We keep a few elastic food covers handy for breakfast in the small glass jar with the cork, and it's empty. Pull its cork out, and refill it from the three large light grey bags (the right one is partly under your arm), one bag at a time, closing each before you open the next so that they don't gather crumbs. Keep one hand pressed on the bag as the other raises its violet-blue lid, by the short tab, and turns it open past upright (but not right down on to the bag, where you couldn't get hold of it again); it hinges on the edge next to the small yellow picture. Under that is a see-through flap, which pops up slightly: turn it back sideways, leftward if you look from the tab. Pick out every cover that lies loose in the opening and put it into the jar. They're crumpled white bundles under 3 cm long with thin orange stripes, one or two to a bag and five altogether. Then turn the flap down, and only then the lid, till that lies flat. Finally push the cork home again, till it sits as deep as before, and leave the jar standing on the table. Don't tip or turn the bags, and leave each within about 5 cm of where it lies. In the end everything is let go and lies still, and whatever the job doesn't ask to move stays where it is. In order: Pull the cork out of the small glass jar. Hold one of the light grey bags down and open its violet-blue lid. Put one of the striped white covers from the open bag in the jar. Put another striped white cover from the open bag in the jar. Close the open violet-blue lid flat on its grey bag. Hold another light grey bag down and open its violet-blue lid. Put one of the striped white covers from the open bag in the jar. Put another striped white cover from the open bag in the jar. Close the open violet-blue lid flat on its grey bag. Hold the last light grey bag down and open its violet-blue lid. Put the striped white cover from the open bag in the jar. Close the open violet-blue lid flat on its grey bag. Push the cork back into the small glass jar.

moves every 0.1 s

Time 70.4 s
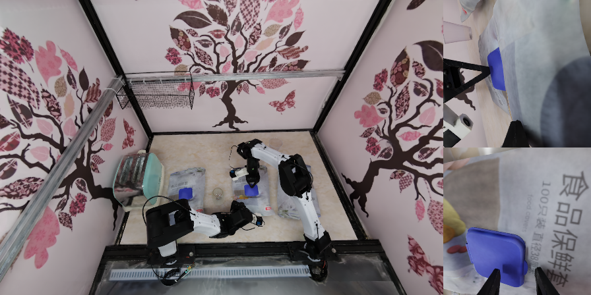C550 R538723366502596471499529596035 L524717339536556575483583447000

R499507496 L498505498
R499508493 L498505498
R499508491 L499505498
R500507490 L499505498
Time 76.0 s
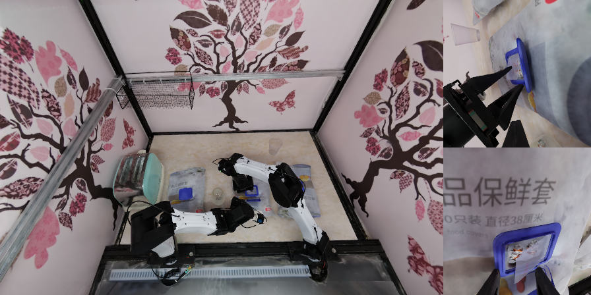C550 R533722356536593494593464505036 L524707338536558573481582445000

R510500515506501498500 L499502499
R508498516506501498500 L499502499
R509498516506501497500 L499502499
R509498516506501497500 L499502499
R509498516506501497500 L499502499
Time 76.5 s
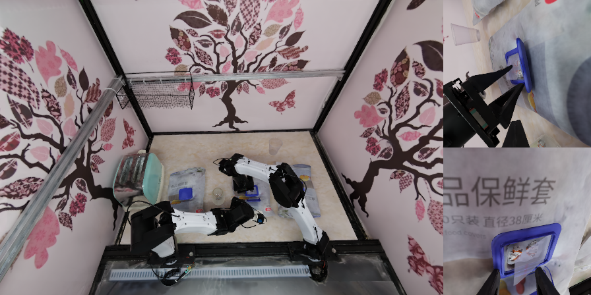C550 R534723356536593495593464505036 L524707338536558573481581445000

R508498515506501497500 L499502499
R507498513505501498500 L499502499
R503499507503500498500 L499502499
hold
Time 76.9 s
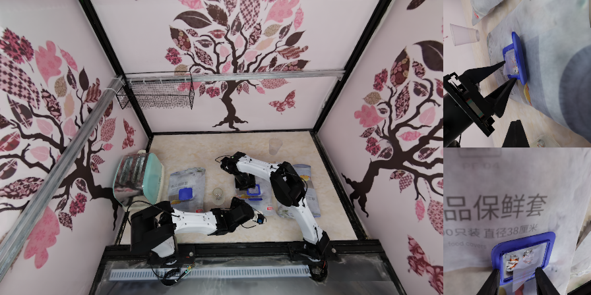C550 R537722360538592499592462502036 L524707338536558573480581445000

R497499498
R496500497
R496500498
R498500498
